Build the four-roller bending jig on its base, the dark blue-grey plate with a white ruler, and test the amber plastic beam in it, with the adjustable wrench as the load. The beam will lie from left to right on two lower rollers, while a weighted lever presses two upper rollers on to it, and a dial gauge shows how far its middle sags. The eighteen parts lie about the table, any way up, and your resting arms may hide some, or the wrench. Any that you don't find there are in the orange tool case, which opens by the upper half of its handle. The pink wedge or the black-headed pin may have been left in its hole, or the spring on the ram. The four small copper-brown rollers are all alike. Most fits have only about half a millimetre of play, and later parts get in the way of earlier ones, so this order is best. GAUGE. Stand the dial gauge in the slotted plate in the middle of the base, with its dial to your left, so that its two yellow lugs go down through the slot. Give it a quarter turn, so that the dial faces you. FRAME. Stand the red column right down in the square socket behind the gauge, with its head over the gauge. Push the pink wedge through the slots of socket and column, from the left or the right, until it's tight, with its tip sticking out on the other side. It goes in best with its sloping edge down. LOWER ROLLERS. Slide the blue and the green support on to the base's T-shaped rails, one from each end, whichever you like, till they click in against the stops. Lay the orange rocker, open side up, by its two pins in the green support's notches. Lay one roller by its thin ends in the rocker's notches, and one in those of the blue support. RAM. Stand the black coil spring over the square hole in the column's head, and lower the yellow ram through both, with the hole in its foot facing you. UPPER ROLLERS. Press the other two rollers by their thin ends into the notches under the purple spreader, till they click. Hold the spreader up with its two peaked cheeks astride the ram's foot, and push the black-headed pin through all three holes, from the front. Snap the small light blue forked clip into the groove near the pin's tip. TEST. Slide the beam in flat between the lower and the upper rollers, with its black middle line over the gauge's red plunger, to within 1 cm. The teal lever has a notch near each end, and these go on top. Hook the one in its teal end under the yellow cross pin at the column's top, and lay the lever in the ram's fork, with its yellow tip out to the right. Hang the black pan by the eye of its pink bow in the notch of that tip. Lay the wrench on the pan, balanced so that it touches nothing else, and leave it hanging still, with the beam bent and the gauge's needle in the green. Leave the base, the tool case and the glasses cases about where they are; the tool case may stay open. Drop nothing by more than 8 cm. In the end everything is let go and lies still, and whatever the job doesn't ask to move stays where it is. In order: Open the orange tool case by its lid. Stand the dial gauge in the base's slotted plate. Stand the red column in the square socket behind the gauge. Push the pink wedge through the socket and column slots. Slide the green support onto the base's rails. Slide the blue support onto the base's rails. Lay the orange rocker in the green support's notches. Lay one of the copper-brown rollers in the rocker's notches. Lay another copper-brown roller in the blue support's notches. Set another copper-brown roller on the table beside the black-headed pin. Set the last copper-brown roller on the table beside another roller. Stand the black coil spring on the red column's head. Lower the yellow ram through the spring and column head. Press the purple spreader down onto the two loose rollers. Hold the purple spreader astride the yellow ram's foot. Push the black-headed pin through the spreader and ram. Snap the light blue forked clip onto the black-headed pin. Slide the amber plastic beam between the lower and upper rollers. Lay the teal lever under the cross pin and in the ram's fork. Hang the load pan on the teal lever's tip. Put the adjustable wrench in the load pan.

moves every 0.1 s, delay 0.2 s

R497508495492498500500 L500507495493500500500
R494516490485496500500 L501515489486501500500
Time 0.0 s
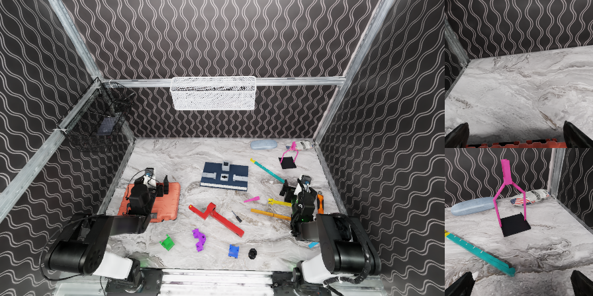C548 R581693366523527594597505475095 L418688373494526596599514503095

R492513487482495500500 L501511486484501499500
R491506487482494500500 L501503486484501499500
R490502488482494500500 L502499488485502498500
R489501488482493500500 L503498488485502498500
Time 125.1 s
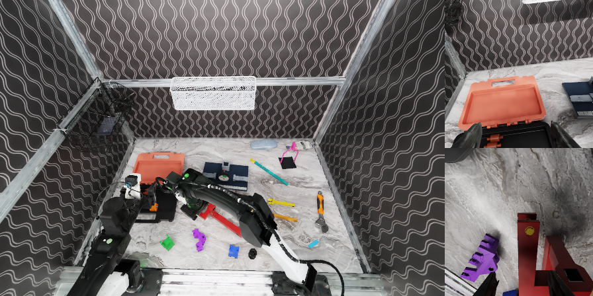C548 R470698332501600499558500582050 L421662350508520598599507491070

R500503505502499502500
R500503505502499502500
R500503504502499502500
R501504504
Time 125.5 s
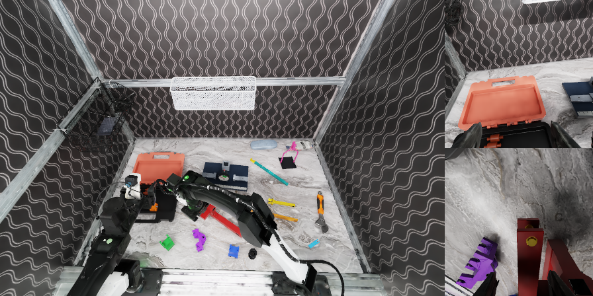C548 R470700333501600499558500582050 L421662350508520598599507491070

R502504504
R502504504
R502501504
R501497504
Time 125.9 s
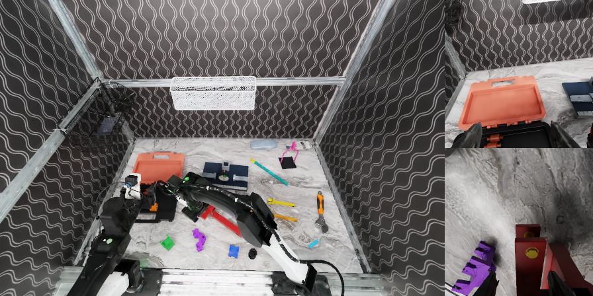C548 R470703332502600499558500582050 L421662350508520598599507491070

R501493504
R501493503
R502492503
R501492502
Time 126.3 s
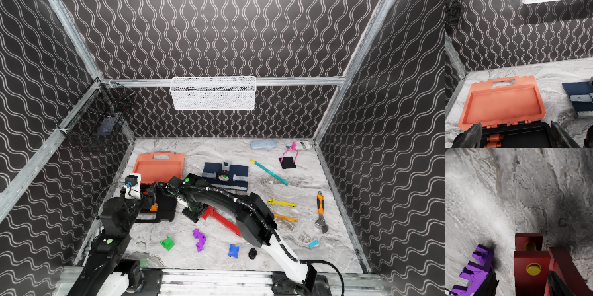C548 R470705333502600499558499582050 L421662350508520598599507491070

R501491502
R501492502
R500496501
hold
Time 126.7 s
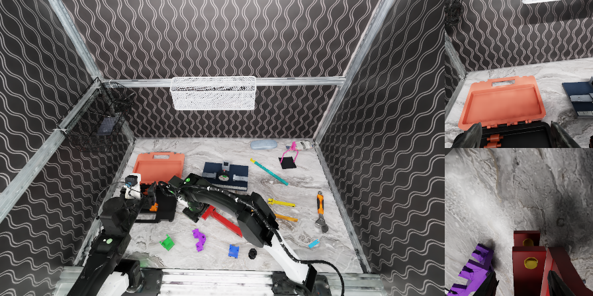C548 R470703333500600500557500582050 L421662350508520598599507491070

hold
hold
R500501500499500500460
R500501500499500500460
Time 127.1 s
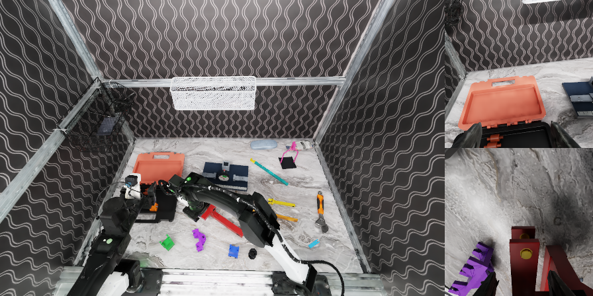C548 R470702333500600501557500582050 L421662350508520598599507491070

R500501500499500500469
R500501500499500500485
R500501500499500500485
R500501500499500499485
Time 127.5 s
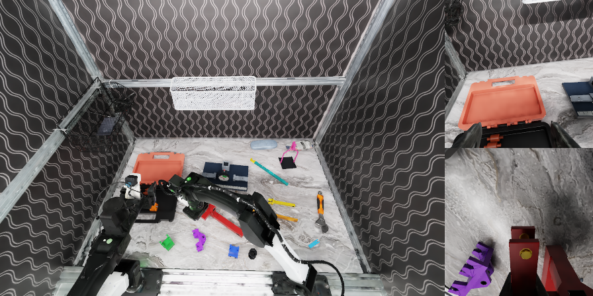C548 R470702333500600500557500582016 L421662350508520598599507491070

hold
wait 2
R500502499
R501503498
R501504498
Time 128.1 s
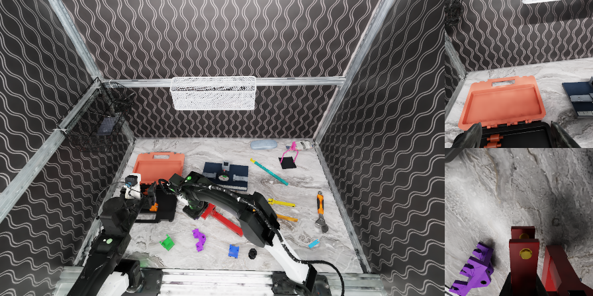C548 R470701334499600501557500582016 L421662350508520598599507491070

R501503498
R501502499
hold
hold
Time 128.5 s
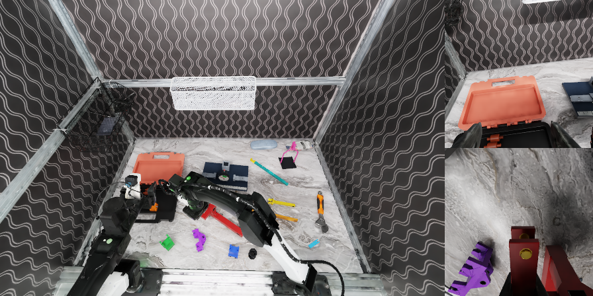C548 R470702334500600500557500582016 L421662350508520598599507491070

R502497498
R503493497499501499490
R505481500501502500490
R507469504503503500490
R512457513509505504490
R518446519514507507490
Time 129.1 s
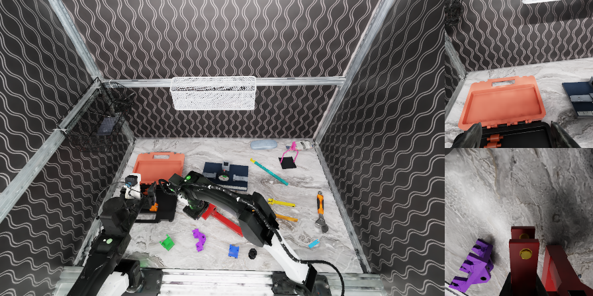C548 R471700333501600499557500582016 L421662350508520598599507491070

R528437526519510509490
R532428532524513512490
R530429536527514514490
R526435537528514514490
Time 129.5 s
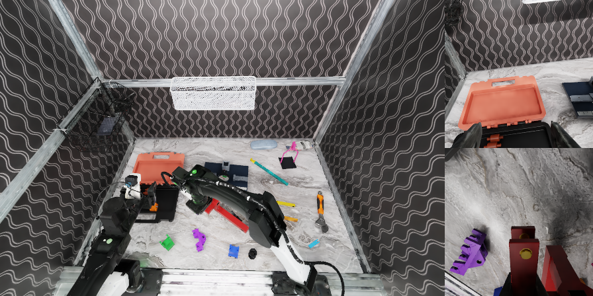C548 R478686338497599510563494578016 L421662350508520598599507491070

R522443538528514513490
R519447539528515513490
R516449539529515514490
R515447540530515515490
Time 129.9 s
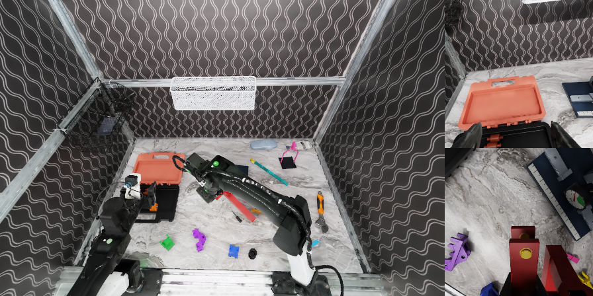C548 R487670346491594532572485568016 L421662350508520598599507491070

R513446541532516516490
R511444542533516517490
R508446542533516518490
R507446543533516518490
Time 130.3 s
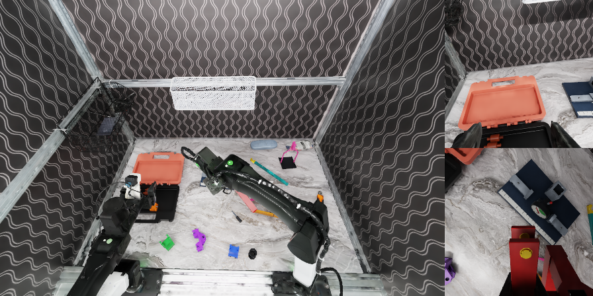C548 R492661354488585552581478555016 L421662350508520598599507491070

R505447543534517519490
R504446542535517520490
R502447541536517520490
R502445540536517521490
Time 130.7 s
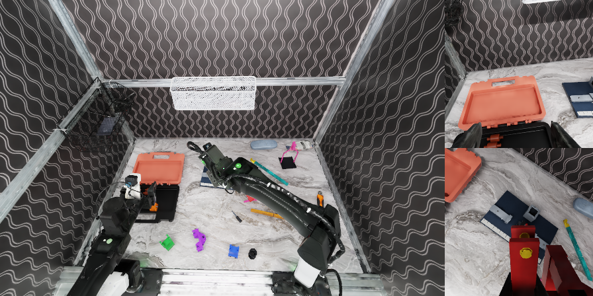C548 R495656364489570570588474540016 L421662350508520598599507491070

R500445539537518522490
R500446538537518523490
R498448536537518523490
R495451534537518523490
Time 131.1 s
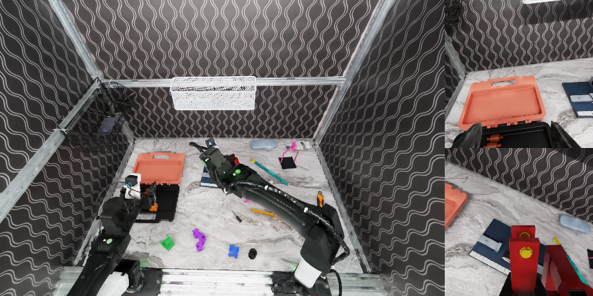C548 R494651374493549587595476521016 L421662350508520598599507491070

R493459533536518522490
R492469531534518521490
R491478528532516519490
R490480524530515519490
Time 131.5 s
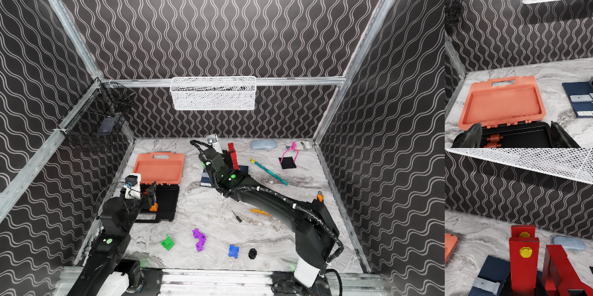C548 R492649382499528596598483505016 L421662350508520598599507491070

R490481517527513518490
R492480511523510517490
R494477505520508516490
R497473501517506515490
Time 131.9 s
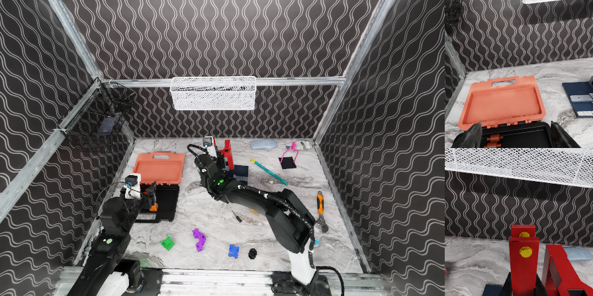C548 R487656390508512599599487493016 L421662350508520598599507491070

R499476500514504513490
R499479499512503511490
R499482499510502510490
R498484499509502510490
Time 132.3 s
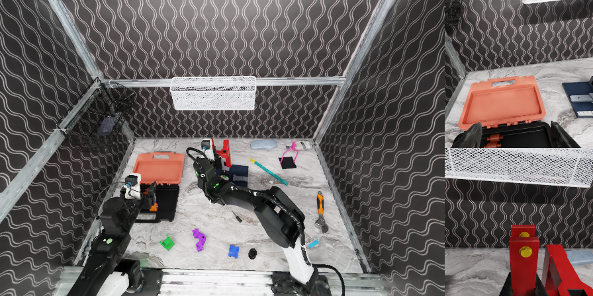C548 R486657391511505599599492489016 L421662350508520598599507491070

R499486498508501509490
R499489498507501508490
R498491498506501507490
R498491498506500507490
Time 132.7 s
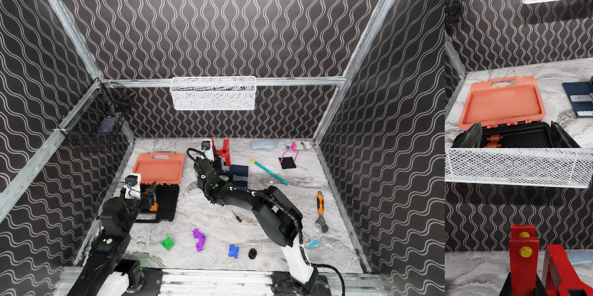C548 R486657392512503599599493488016 L421662350508520598599507491070

R498491497506500507490
R498491497505500507490
R498491497505500507490
R498491497505500507490
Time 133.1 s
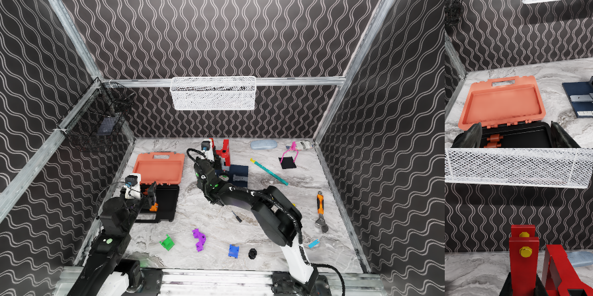C548 R486657392513502599599493488016 L421662350508520598599507491070

R498491497505500507490
R499491498505500506490
R499491498505500506490
R499491498504500505490
R501492498503500504490
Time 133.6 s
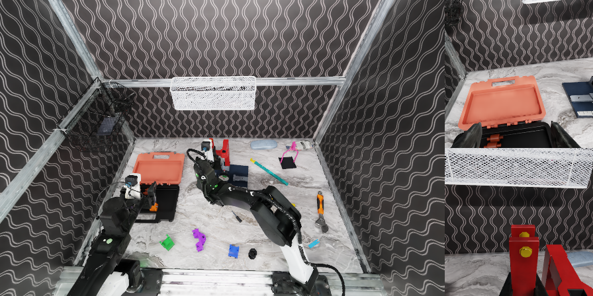C548 R485656392513501599599495487016 L421662350508520598599507491070

R502494499502500503490
R503496500
R502497500
R502496500
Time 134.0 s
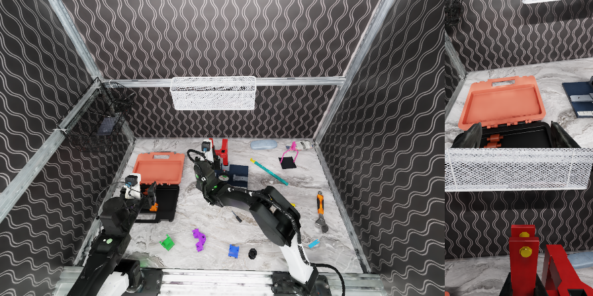C548 R485655391512499599599499488016 L421662350508520598599507491070

R502496500
R502497500
R502497500
R502497500
R502497500
R502497500
R501497500
R501496500
R501496500
R501496500
R501497500
R500497499
R500498499
R499500499
R499502499
R499503500499500499490
